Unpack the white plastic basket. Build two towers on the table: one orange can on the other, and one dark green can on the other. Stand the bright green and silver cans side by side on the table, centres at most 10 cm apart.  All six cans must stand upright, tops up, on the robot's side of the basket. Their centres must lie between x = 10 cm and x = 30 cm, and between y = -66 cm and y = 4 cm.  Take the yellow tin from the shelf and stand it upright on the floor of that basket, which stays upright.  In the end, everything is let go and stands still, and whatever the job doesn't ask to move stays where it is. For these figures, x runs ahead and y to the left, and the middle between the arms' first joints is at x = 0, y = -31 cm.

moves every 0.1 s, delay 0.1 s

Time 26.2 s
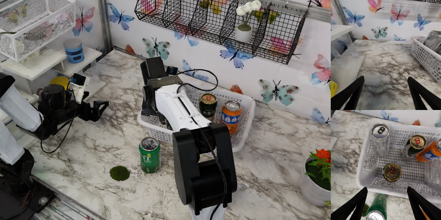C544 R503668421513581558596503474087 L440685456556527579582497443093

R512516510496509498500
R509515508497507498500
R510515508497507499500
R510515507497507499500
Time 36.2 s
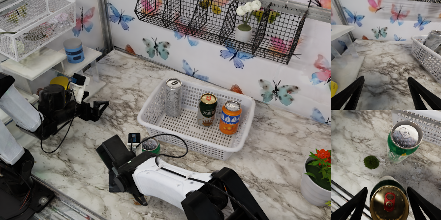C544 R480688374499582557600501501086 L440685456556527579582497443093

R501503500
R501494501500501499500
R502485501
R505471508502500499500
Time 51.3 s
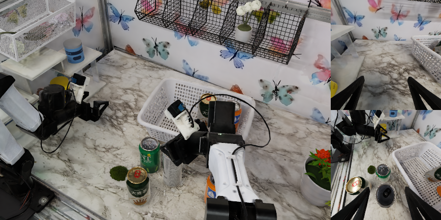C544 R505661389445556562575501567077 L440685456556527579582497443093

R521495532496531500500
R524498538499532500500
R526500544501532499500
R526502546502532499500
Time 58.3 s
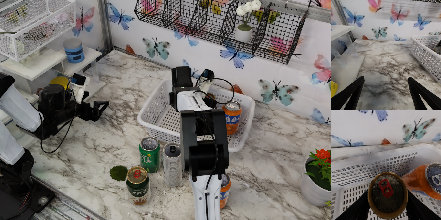C544 R537687447550566557578494438066 L440685456556527579582497443093

R495412495512500499490
R496424499514500499490
R493415494513500499490
R493422494512500499490
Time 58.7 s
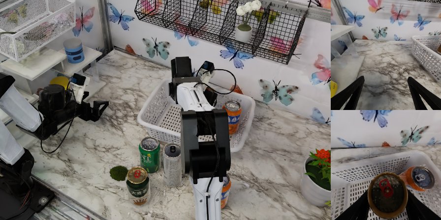C544 R536678446549566557579494439066 L440685456556527579582497443093

R494423496513500499490
R496426498515501499490
R493411493514500499490
R494415493514500499490
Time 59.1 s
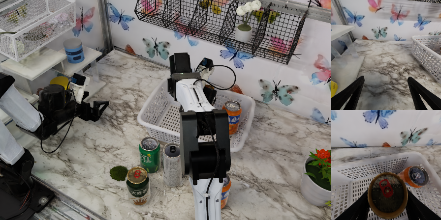C544 R534674444548567556580493440066 L440685456556527579582497443093

R494417495514500499490
R496428495514501499490
R492420487513499499490
R493424487512499499490
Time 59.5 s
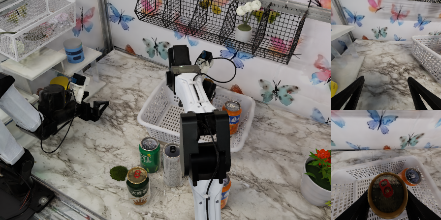C544 R533668444547567558580494441066 L440685456556527579582497443093

R493425489513500499490
R496427494515500499490
R492415487515499499490
R494420486514500499490
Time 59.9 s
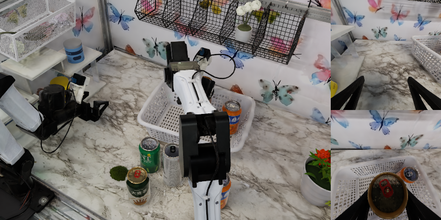C544 R531664442546567558582494442066 L440685456556527579582497443093

R495422488515500499490
R497428491515501499490
R492428482514499499490
R485426473513497499490
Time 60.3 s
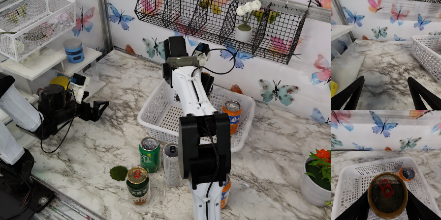C544 R530659441545566559582494444066 L440685456556527579582497443093

R486428475514497499490
R482431468514495500490
R481440465513495500490
R478451460511494500490
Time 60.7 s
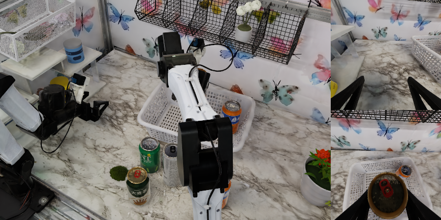C544 R524651433542566563586495449066 L440685456556527579582497443093

R474454461512493500490
R473455462513492501490
R474455464515492502490
R475454465515493502490
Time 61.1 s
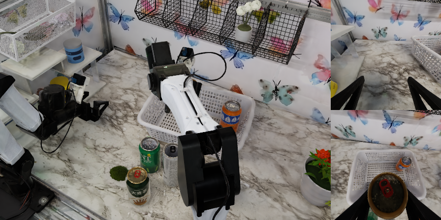C544 R515652420535567565590493458066 L440685456556527579582497443093

R476455465515493502490
R475457466515493502490
R476460465515493503490
R477461465514494503490
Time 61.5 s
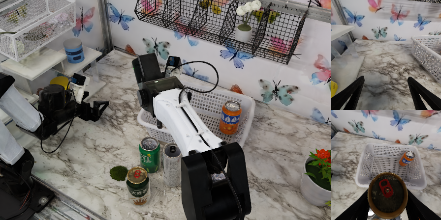C544 R506651409528567569594494468066 L440685456556527579582497443093

R478462465514494503490
R478463465514495504490
R479465464513495504490
R481466464513496504490
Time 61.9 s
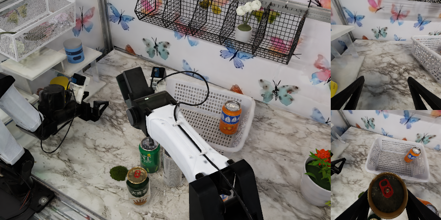C544 R496651398519566572598495480066 L440685456556527579582497443093

R482467464513497504490
R485470463512498503490
R486473464511498503490
R489480465511498503490
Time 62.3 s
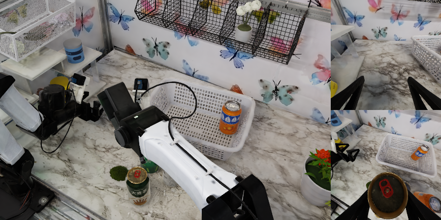C544 R487650388510565575599496490066 L440685456556527579582497443093

R491486467510498504490
R496493473510499504490
R498493482511501505490
R500489491512502506490
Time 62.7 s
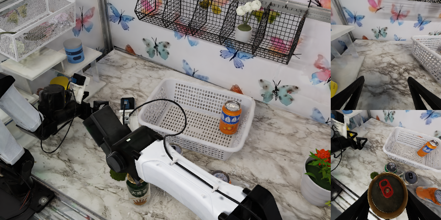C544 R481658376503567574600494501066 L440685456556527579582497443093

R501485497513503507490
R502480501514503507490
R503481501512503506490
R503484501510503505490
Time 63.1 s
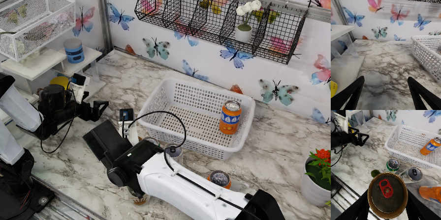C544 R480660374501565576600496501066 L440685456556527579582497443093

R503487500509502504490
R503490499508502504490
R503492498507501503490
R502495497505500502490
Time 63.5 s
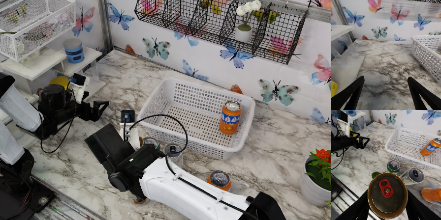C544 R480660375500561579600499500066 L440685456556527579582497443093

R503497497504500502490
R503497496503500501490
R503497495
R503497495
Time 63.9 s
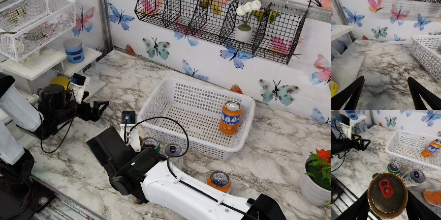C544 R480660376499559581600500501066 L440685456556527579582497443093

R504497495
R504497495
R504497495
R503497495
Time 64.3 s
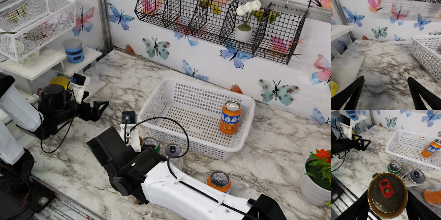C544 R480660375499559581600501501066 L440685456556527579582497443093

R503497496
R503497498
R503497498
R503497499
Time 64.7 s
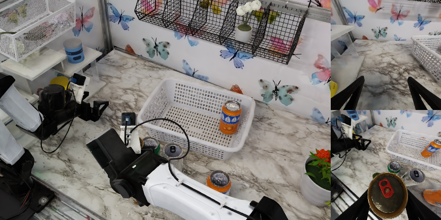C544 R480660375499559581600500501066 L440685456556527579582497443093

R502497500
R502497501
R501497501
R501497501
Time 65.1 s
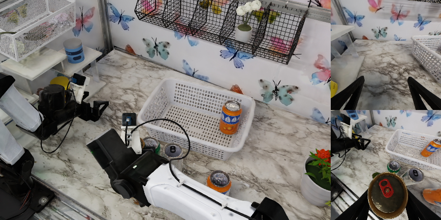C544 R481660374499559581600500501066 L440685456556527579582497443093

R501497501
R500498501
R500498501
R500498501
R500498501
R500498501
R500498499
R500498495
R500498494
R500498496
R500498499
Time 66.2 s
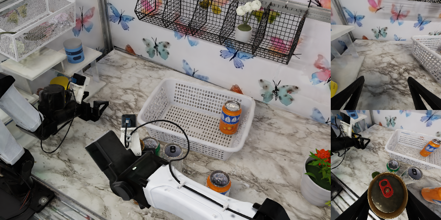C544 R481660372500559581600499501066 L440685456556527579582497443093

R500498501
R500498501
R500498501
R500498501
R500498501
R499498501
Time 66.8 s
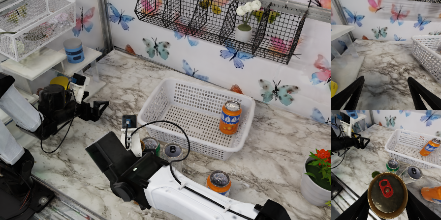C544 R481660372500559581600499501066 L440685456556527579582497443093

R499498501
R499498501
R499498501
R499498501
R499498501
R499498501501500501520
R499498501501500501520
R499499501500500501515
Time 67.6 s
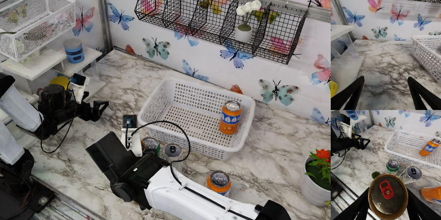C544 R481658373499556583600502500084 L440685456556527579582497443093

R499507498497499498500
R499511497495498497500
R499511497495498497500
R499500497495499497500
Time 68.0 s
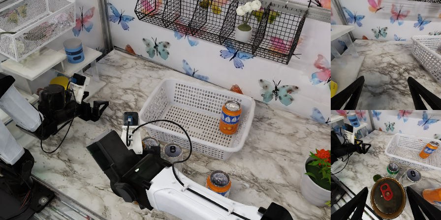C544 R481657373499555583600502499084 L440685456556527579582497443093

R499489497495500497500
R500467499496502499500
R502452501497504501500
R513456507496506500500
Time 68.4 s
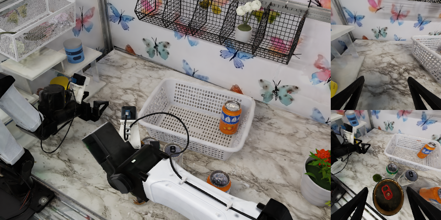C544 R480651374501557582600501498084 L440685456556527579582497443093

R524469512495508498500
R534491517493508496500
R536505521492507496500
R533513522493504497500
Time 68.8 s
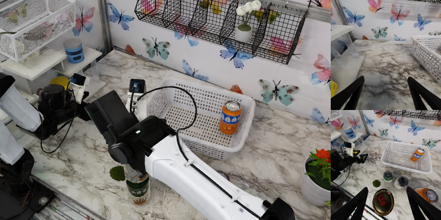C544 R487639379508558581599503488084 L440685456556527579582497443093

R529514524494502498500
R526513525496501499500
R524515527496501500500
R523517528496500500500
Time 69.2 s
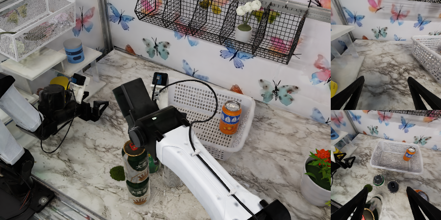C544 R501642388517561577597501478084 L440685456556527579582497443093

R524518529497500500500
R524518529497500501500
R524517530498501501500
R524516531498501501500
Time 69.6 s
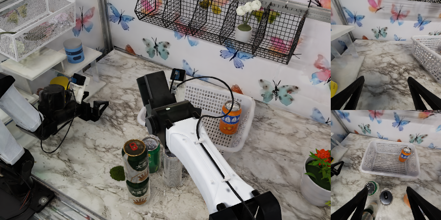C544 R510647395521564574596500472084 L440685456556527579582497443093

R524514531498501501500
R525511531499501501500
R525507533500501502500
R525504534502501502500
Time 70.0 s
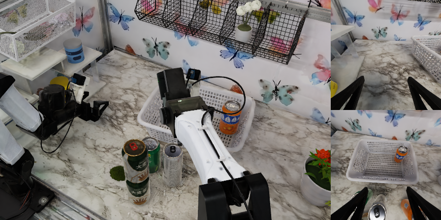C544 R520654403526568569594498466084 L440685456556527579582497443093

R525503535502501502500
R526504534502501502500
R526504534501501502500
R527505534501502501500
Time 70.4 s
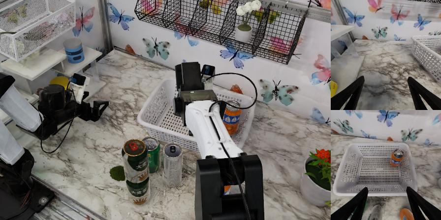C544 R530658412530569566592499460084 L440685456556527579582497443093

R527505534501502501500
R528507534501502501500
R529508533501502502500
R530507533501502502500
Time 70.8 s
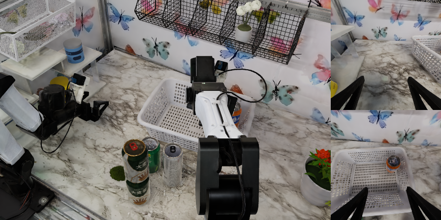C544 R541662422534570563588499453084 L440685456556527579582497443093

R529508533500502501500
R519504524
R515508520500500501500
R514511517499500501500
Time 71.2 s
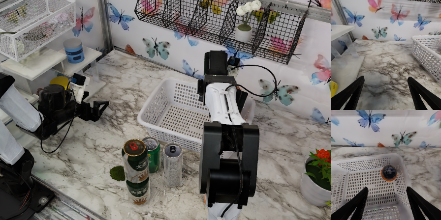C544 R549664429537570561586500449084 L440685456556527579582497443093

R514511518500501501500
R513514516499501502500
R511513513
R508508511
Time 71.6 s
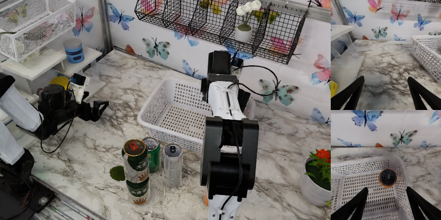C544 R552668433538571559585499447084 L440685456556527579582497443093

R505507509501500501494
R504507509501500501494
R504508510
R505509510
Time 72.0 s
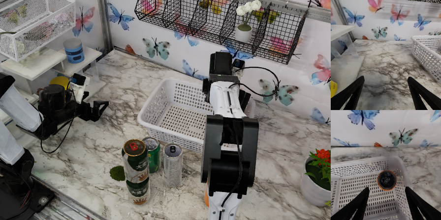C544 R554670435538572558584499446079 L440685456556527579582497443093

R505509510501501501500
R506508509
R506505508
R505502507
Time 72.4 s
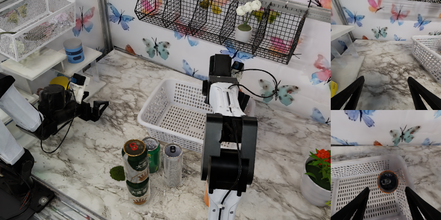C544 R554673436538573557584498446079 L440685456556527579582497443093

R505500506
R505500506
R505500506
R505500506
R504501505
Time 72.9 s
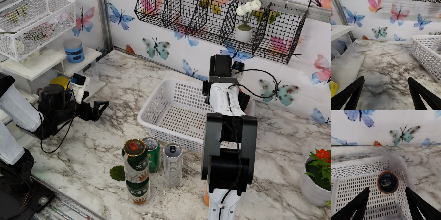C544 R554673436538572558584499446079 L440685456556527579582497443093

R502501504
R499500502
R498500501
R498500501
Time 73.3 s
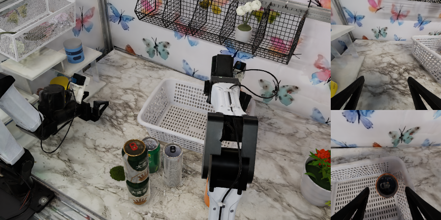C544 R556673437539572558584499445079 L440685456556527579582497443093

hold
hold
hold
hold
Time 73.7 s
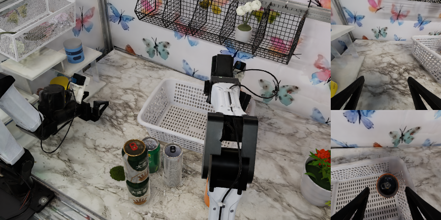C544 R555673437538572559584500445079 L440685456556527579582497443093

R501507501
R502513502
R503523503
R504533502
R505540500
R506542500498501501500
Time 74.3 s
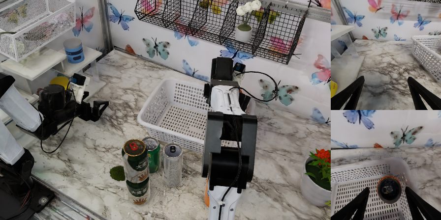C544 R556677439538571560584501445079 L440685456556527579582497443093

R505535500
R504528501
R503518500
R502512498
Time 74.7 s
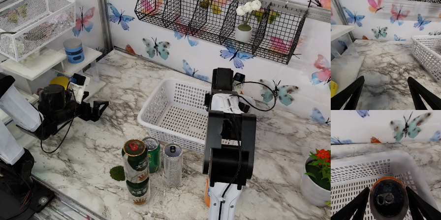C544 R557686441538571559583502445079 L440685456556527579582497443093

R501510496498500500472
R501510494497500500472
R500511494497500500485
R499511494497500500486
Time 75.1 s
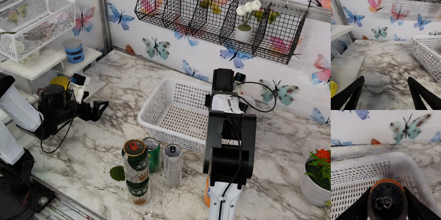C544 R558686441538570560583502445065 L440685456556527579582497443093

R499511494497500500486
R499510494497500500486
R497501496496500500490
R496492498496500500490
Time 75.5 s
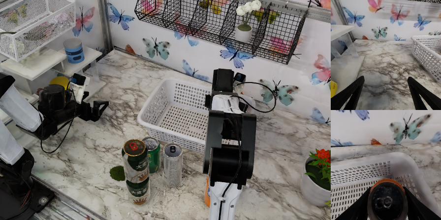C544 R558686441538570560583502445065 L440685456556527579582497443093

R494473492496499500490
R493455485497499500490
R490437477499498499490
R488417470502497499490
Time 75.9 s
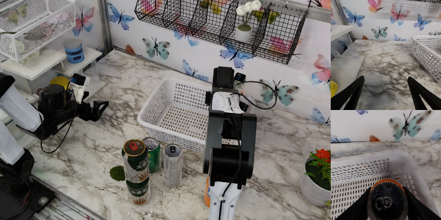C544 R557686438537576554584499445065 L440685456556527579582497443093

R491419478506497498490
R494426491510498497490
R493427489511496497490
R490428481510495497490
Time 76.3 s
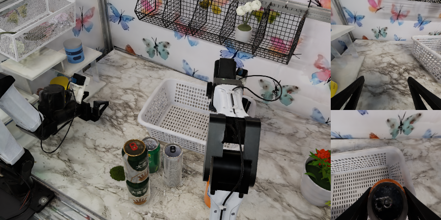C544 R555676430535578552584498446065 L440685456556527579582497443093

R490431484510495497490
R489430478511495496490
R488436474511494496490
R486447465509492497490
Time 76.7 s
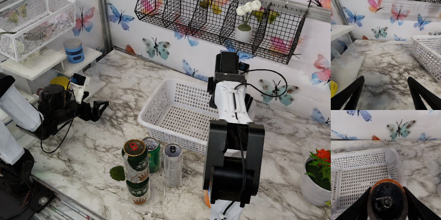C544 R554667424534577554585499448065 L440685456556527579582497443093

R485452461508491497490
R485455461509490497490
R485458462510490497490
R486461462510490497490
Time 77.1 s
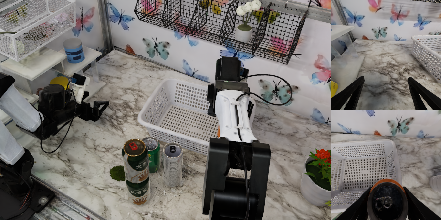C544 R549662409529578555589499455065 L440685456556527579582497443093

R486463463510490497490
R487465463510490497490
R488467463510490497490
R488468462510490497490
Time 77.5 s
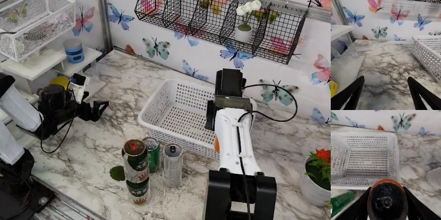C544 R545660396523578558593500463065 L440685456556527579582497443093

R488469463510490497490
R488470462509490497490
R488472463509491498490
R492475475508493498490
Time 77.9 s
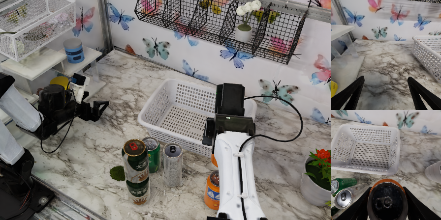C544 R541658384519577561595501470065 L440685456556527579582497443093

R493479478508493498490
R494482481507493498490
R494484480507494498490
R495485484508494497490
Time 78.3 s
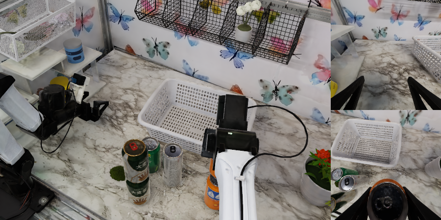C544 R539658374515577562597502475065 L440685456556527579582497443093

R495486489509495497490
R497486495509496497490
R498487498508496498490
R499490500507497498490
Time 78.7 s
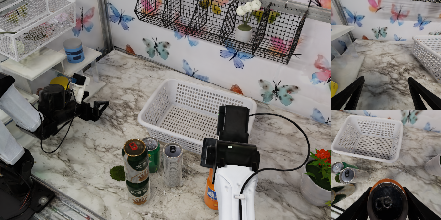C544 R538659371514576564597501477065 L440685456556527579582497443093

R499493500507497498490
R499495500506497498490
R499498500505497498490
R499501500504497499490
